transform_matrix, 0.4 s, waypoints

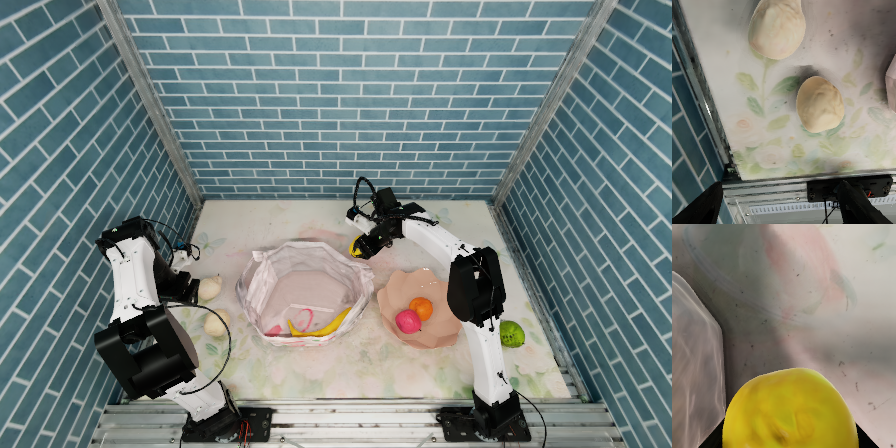R 456 -29 87, 19 47 -86, 77 -62 -16, 64. L 239 440 168, -2 -1 -100, -11 -99 1, 86. Camera -125 53 886, 65 0 -76, 0 -100 0
right matrix: 0.611 0.768 0.192 0.456 0.632 -0.619 0.466 -0.029 0.477 -0.163 -0.864 0.087; gripper: 0.064
left matrix: 0.993 -0.113 -0.023 0.239 -0.114 -0.993 -0.009 0.440 -0.022 0.012 -1.000 0.168; gripper: 0.086

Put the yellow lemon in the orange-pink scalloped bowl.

right matrix: 0.623 0.692 0.366 0.366 0.507 -0.713 0.484 -0.109 0.595 -0.116 -0.795 0.147; gripper: 0.057
left matrix: 0.993 -0.118 -0.028 0.238 -0.118 -0.993 -0.012 0.440 -0.026 0.015 -1.000 0.168; gripper: 0.085
